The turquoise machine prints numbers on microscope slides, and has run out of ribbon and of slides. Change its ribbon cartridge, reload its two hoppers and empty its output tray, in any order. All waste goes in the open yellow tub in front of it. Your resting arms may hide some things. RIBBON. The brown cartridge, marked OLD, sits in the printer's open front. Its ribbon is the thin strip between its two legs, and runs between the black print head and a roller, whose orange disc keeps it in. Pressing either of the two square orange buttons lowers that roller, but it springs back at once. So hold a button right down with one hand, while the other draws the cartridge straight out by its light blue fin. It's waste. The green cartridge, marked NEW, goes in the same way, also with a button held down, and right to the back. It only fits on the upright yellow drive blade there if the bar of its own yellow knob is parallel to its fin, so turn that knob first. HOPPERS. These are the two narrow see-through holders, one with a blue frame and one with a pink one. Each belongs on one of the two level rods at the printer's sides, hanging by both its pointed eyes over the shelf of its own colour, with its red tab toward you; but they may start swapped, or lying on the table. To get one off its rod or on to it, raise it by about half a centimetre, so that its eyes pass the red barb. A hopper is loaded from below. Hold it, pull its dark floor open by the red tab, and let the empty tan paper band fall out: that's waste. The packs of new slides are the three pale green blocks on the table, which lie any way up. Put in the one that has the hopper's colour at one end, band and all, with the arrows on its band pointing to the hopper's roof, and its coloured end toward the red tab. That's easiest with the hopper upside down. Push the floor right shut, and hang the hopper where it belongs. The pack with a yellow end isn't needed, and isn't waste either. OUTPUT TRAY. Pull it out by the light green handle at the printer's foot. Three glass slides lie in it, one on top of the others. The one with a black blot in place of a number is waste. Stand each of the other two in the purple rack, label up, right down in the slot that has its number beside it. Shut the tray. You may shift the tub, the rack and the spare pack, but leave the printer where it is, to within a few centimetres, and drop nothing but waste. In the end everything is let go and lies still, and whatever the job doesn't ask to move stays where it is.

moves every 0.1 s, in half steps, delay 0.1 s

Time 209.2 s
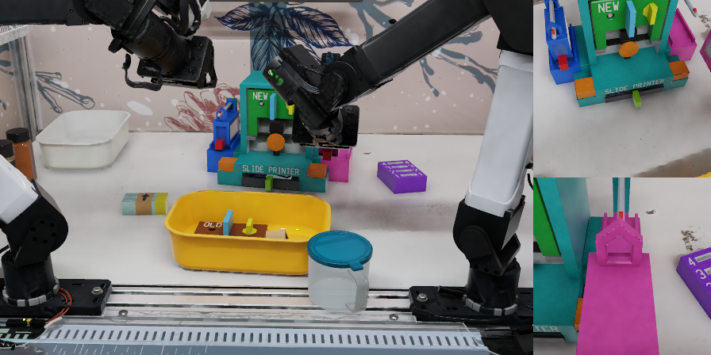C522 R526583502519544588598500479034 L475554481538554575590497457036

R490542566499492506490
R489528556502492508490
R490518539500492507490
R492514528500494507490
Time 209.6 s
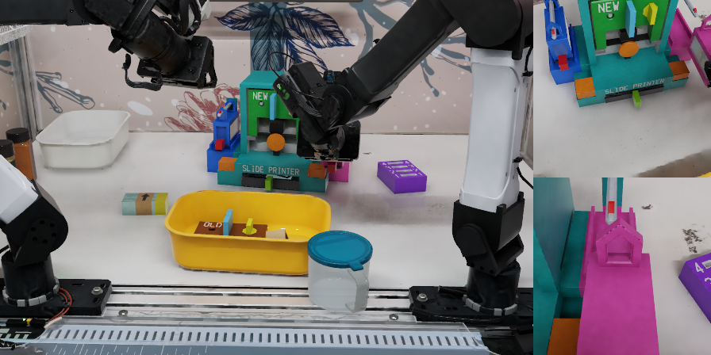C522 R529591511521544587597498477034 L475554481538554575590497457036

R489510514499494506490
R488510509499492506490
R487510506498492508490
R487510506496492507490
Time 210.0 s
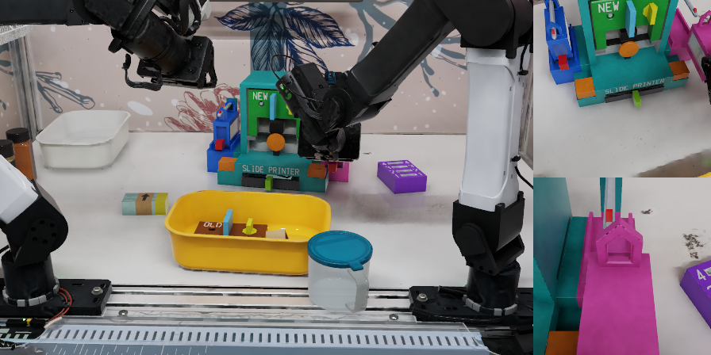C522 R529591512521543588597498477034 L475554481538554575590497457036

R487508506496494507490
R487508506496494507490
R487506506499494506490
R490502505500496504490
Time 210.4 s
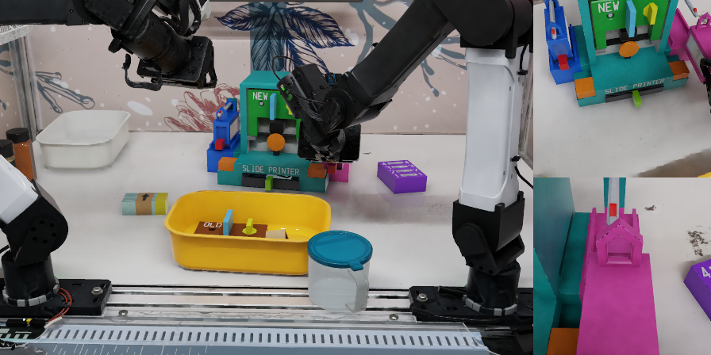C522 R529592513520545587598499479034 L475554481538554575590497457036

R492498505
R496498502
hold
hold
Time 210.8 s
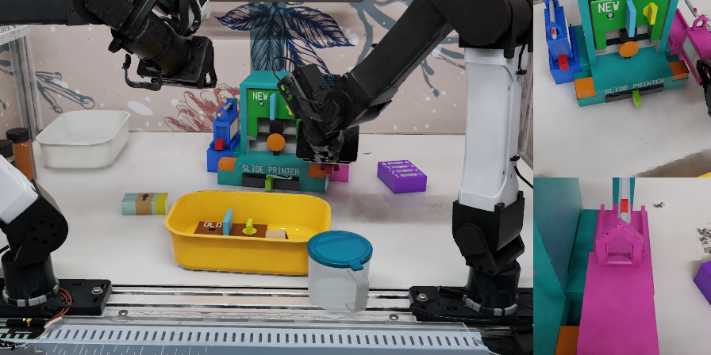C522 R528593513518545587598500480034 L475554481538554575590497457036

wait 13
R503498507
R504498512
R507498516502502501490
R503498514
R498498508
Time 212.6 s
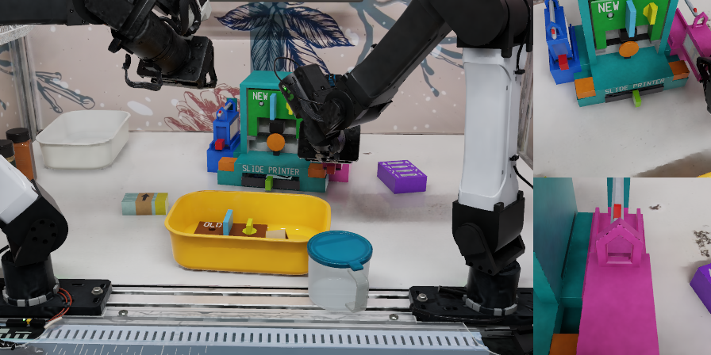C522 R529593514519545587598500479034 L475554481538554575590497457036

R495498504
R494496501
R496498502
R495498504
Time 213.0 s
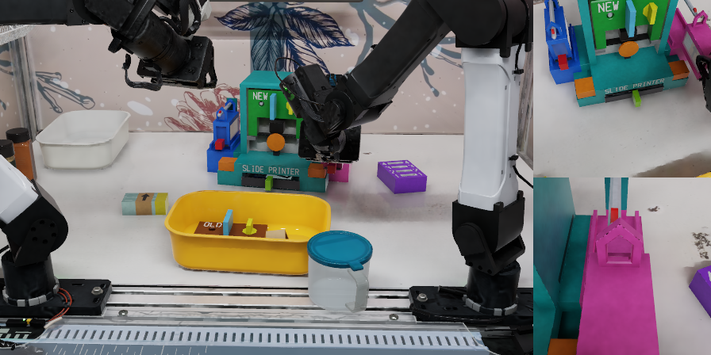C522 R529593515519545587598500479034 L475554481538554575590497457036

R495498504
R497498505
R498500503
hold
R498502503
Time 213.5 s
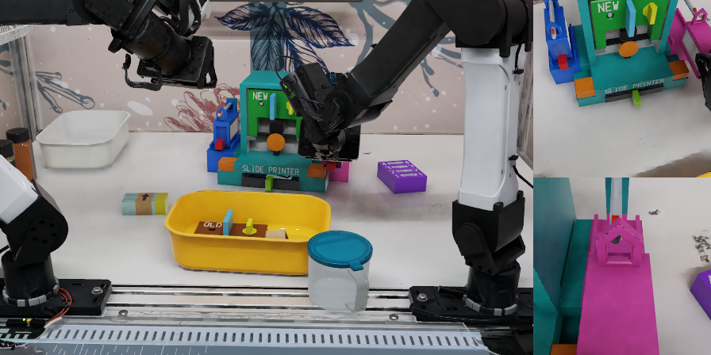C522 R529593516519544588598500478034 L475554481538554575590497457036

R498502503
R497502505
R498500503
R498500503
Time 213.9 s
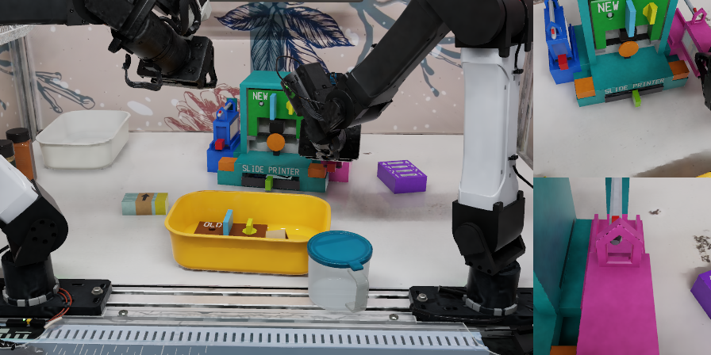C522 R529593516519545588598501479034 L475554481538554575590497457036

hold
R498498503
R500498504
R500498504
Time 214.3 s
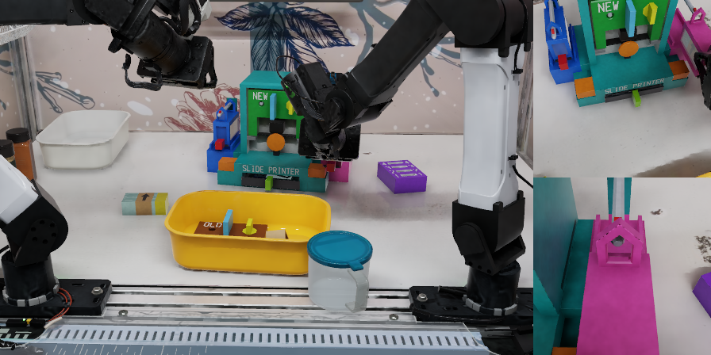C522 R529593516518545588598501479034 L475554481538554575590497457036

hold
R501502503
hold
R501500503
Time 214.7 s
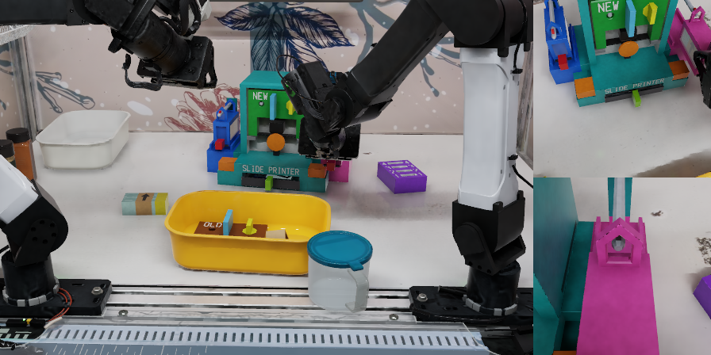C522 R529593517518545588598501479034 L475554481538554575590497457036

hold
R501498503
R500498504
R502496508
R502494513
R502494515
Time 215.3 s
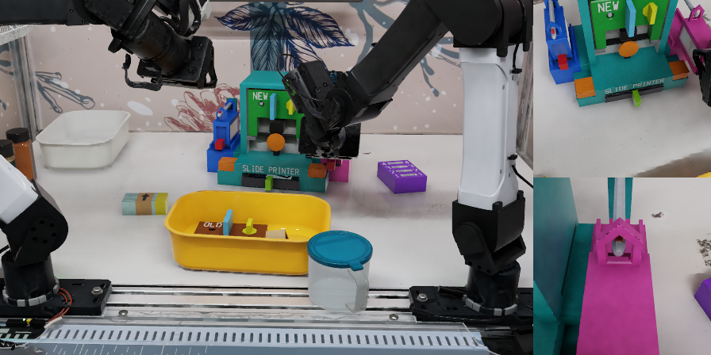C522 R529592518518545588598501479034 L475554481538554575590497457036

R502494515
R502494515
R503494511
R502494513
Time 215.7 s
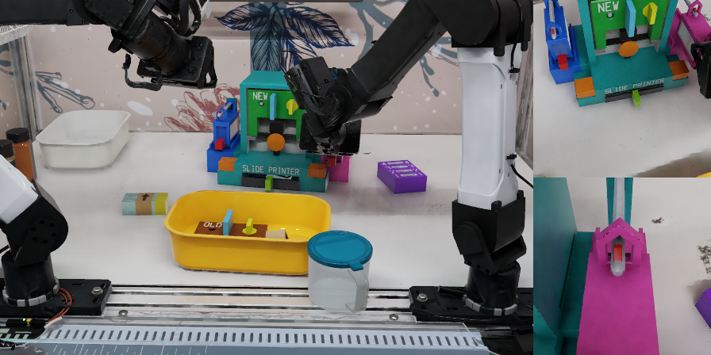C522 R530592520518545587598501479034 L475554481538554575590497457036

R503496514
R503494518
R503494518
R502496520
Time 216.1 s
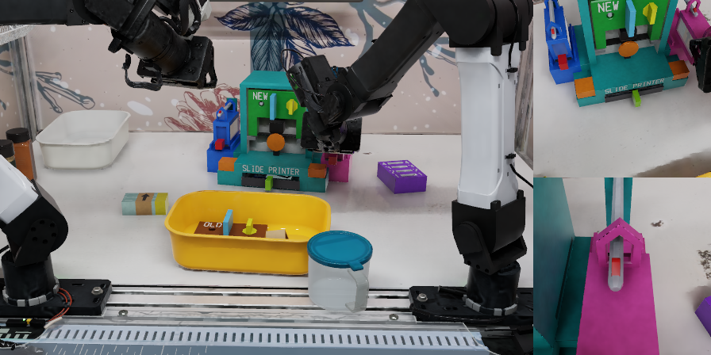C522 R531592522519545587598500479034 L475554481538554575590497457036

R502496520
R502496520
R500494519
R500494519
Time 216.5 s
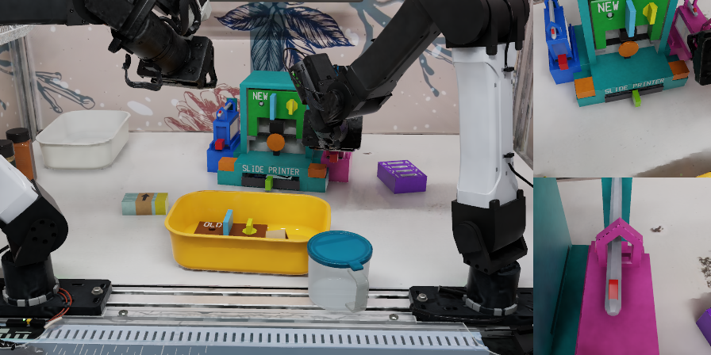C522 R531592525519546587598500479034 L475554481538554575590497457036

R500496519
R500494519
R500496519
R501496522
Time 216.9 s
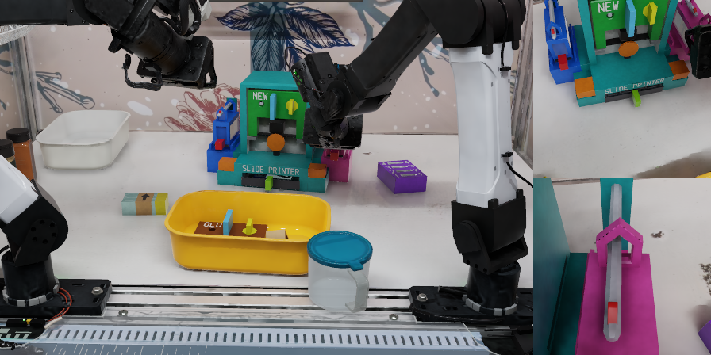C522 R532592528519546587598500479034 L475554481538554575590497457036

R501494522
R501494522
R500494519
R499496521
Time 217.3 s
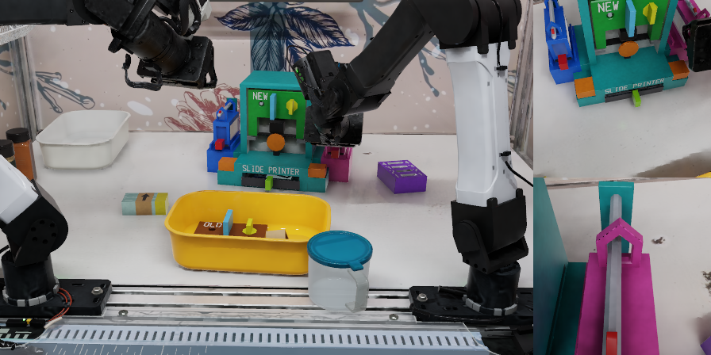C522 R532592531519546587598500479034 L475554481538554575590497457036

R501496522
R501496522
R500494519
R500496519
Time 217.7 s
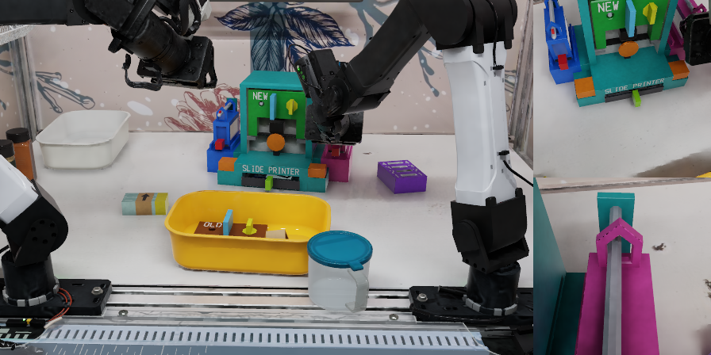C522 R533592534519546587598500479034 L475554481538554575590497457036

R500496519
R501498522
R501498522
R501500522
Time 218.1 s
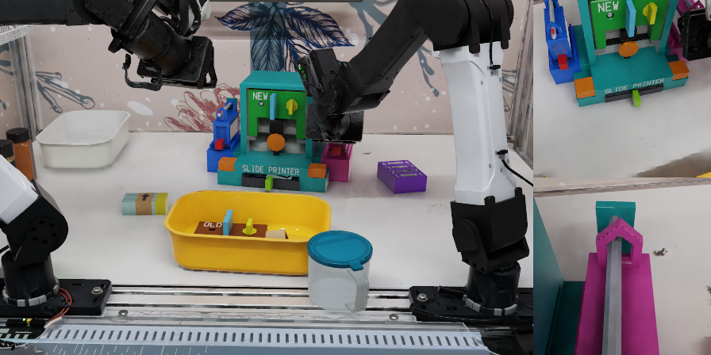C522 R533592536519546587598500479034 L475554481538554575590497457036

R500498516
R498502511
R498508508
R497512505
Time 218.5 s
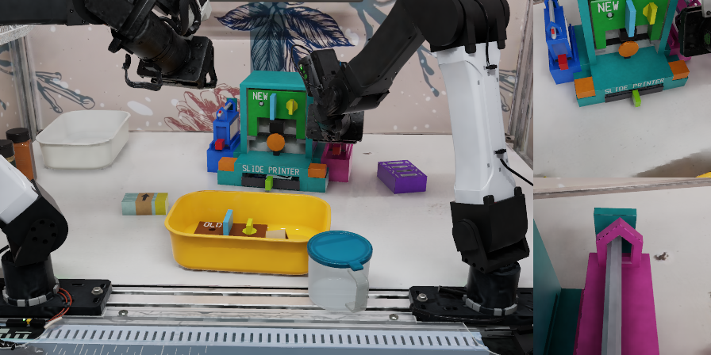C522 R534593538519546587598500479034 L475554481538554575590497457036

R497516505
R497514501
R498510499
R499508497
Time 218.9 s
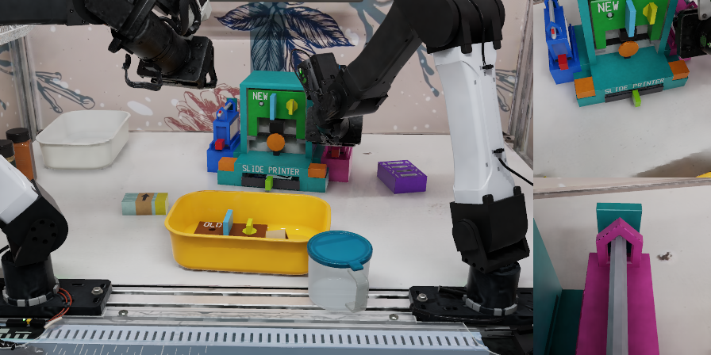C522 R533594539519545587598500479034 L475554481538554575590497457036

R499508497
R500510496
R500510496
R501510494
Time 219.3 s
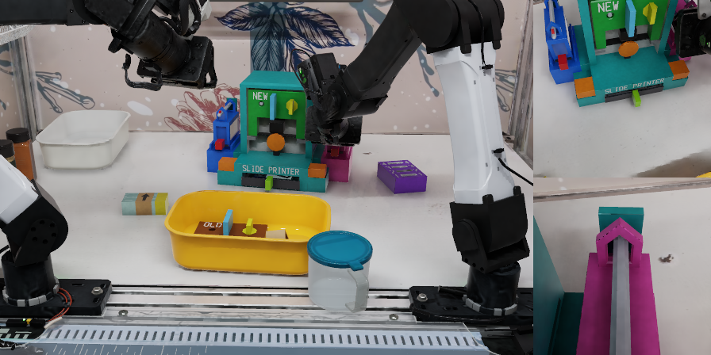C522 R533594540518544588598501479034 L475554481538554575590497457036

R503510495
R502508497
R502506497
R500506496
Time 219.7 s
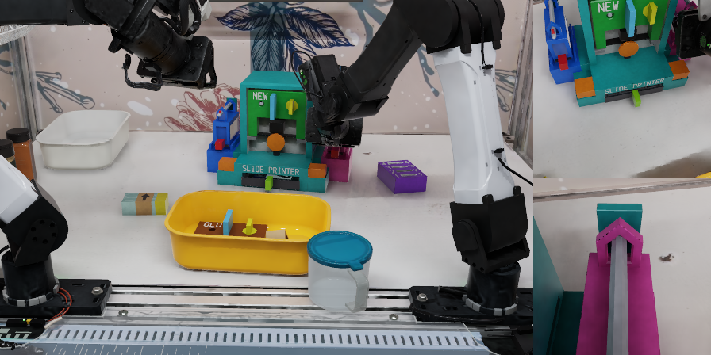C522 R533594540518544588598502479034 L475554481538554575590497457036

R500506496
R502506497
R502506497
R502506497
R502506497
R502506497
R502506497
R502506497
R501506498
R501506498
R499506497
R501506498
R499506497
R499506497
R499506497
R501506498498500499516
R499506497498500499516
R499506497498500499512
